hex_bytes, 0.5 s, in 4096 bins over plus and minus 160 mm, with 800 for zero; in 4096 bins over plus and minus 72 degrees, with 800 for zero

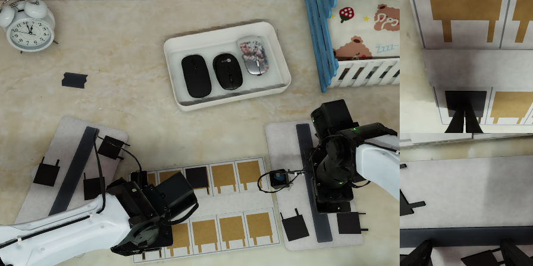R 255 849 238, 0 100 0, -6 0 100, 80. L -95 850 132, -1 100 -1, 99 1 13, 0. Camera 868, 1 92 39, 100 -1 0

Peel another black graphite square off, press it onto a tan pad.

7B480184180E7F37E01247F37F18298097FD800FFF
